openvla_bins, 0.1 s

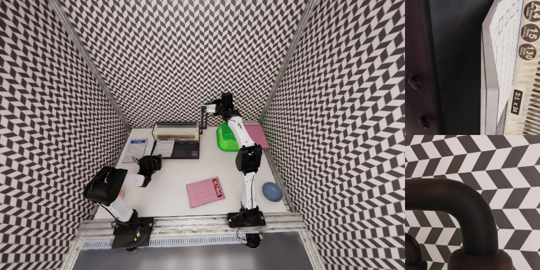R 60 -204 906, -46 -40 79, 0 -89 -46, 24. L -297 149 952, 13 -41 90, -1 -91 -41, 2. Camera 883, 0 -65 -76

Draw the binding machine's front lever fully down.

128 129 128 126 127 129 60 128 128 128 128 128 128 0
